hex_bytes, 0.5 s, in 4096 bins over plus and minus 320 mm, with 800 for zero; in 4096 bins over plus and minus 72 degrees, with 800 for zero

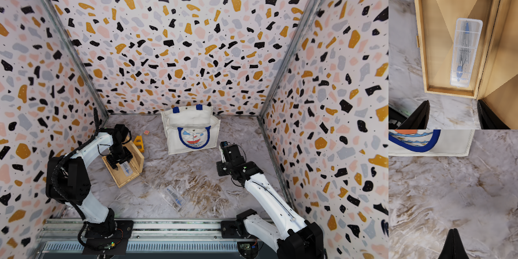R 156 730 399, -11 82 56, 98 0 21, 0. L -364 788 429, -11 99 -3, 70 10 71, 60. Camera 884, 1 76 65, 100 -2 0

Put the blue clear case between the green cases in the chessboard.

800800800800800800FFF4B29297A07C581C76355A
